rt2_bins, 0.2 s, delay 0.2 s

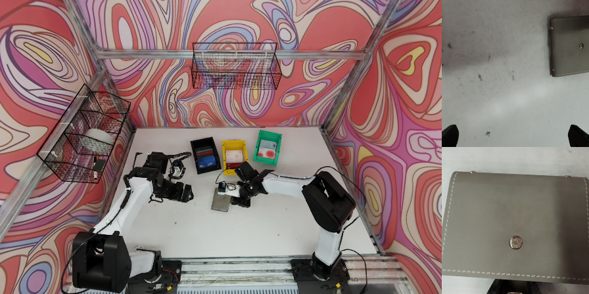R 271 -1 17, 6 46 -89, 99 -13 0, 22. L 247 216 123, 19 -36 -91, -29 -91 30, 91. Camera -130 61 878, 64 -1 -77, -1 -100 0

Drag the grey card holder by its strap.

0 124 121 129 128 129 135 235 128 128 128 128 128 128 0
